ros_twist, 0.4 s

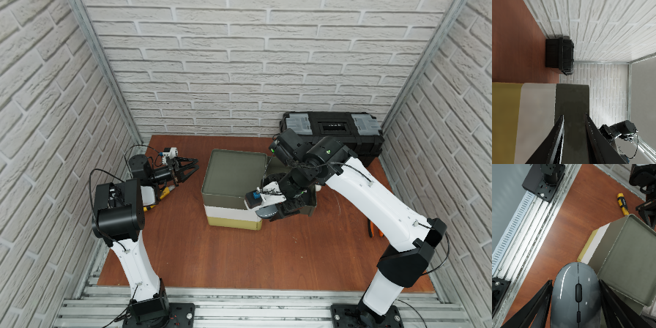R 215 -5 293, -4 45 -89, 89 43 18, 60. L 447 243 185, 42 -91 -1, 3 1 100, 30. Camera -122 59 880, 64 0 -77, 1 -100 1

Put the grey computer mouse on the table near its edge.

right_twist: {linear: {x: -0.052, y: 0.215, z: -0.185}, angular: {x: 0.04, y: -0.03, z: 0.41}}
right_gripper: {position: 0.040}
left_twist: {linear: {x: 0.000, y: 0.000, z: 0.000}, angular: {x: 0.00, y: 0.00, z: 0.00}}
left_gripper: {position: 0.030}
